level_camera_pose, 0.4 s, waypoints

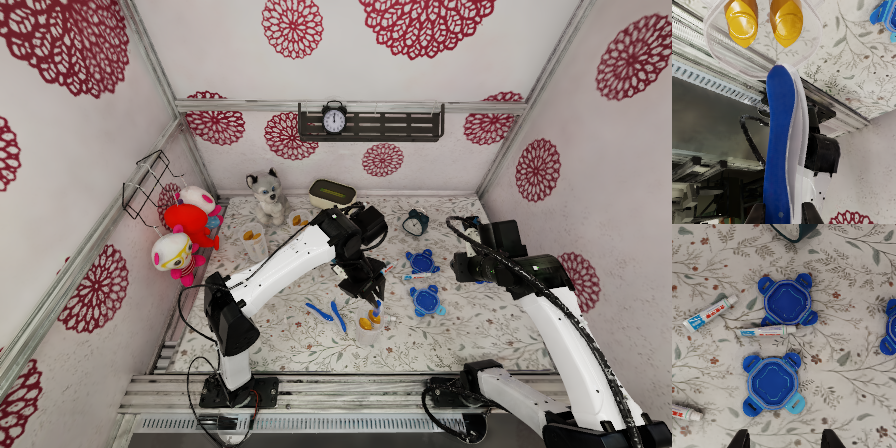R 322 616 378, -4 82 57, 100 0 8, 32. L 98 620 283, 47 82 -33, 70 -12 71, 17. Camera 879, 0 77 64, 100 0 0
R581654345496582557600500508032 L524655321547582467570488571017

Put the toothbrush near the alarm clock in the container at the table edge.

L524656318545581463571492570012
